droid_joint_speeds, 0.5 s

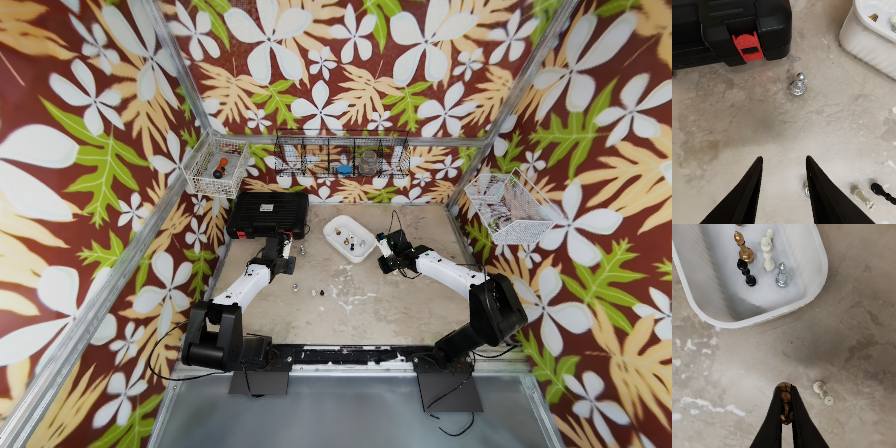R joints 26 90 57 -30 1 0, 332 -137 87, 41 20 -89, 44 -90 0, 11. L joints -8 78 44 -23 0 2, 330 257 91, 54 -8 -84, -18 -98 -2, 46. Camera -116 66 895, 63 -1 -78, 0 -100 1

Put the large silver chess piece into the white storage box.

[0.00, 0.00, 0.00, 0.00, 0.00, 0.00, 1.00, -0.14, -0.38, -0.16, -0.27, -0.01, -0.03, 0.49]
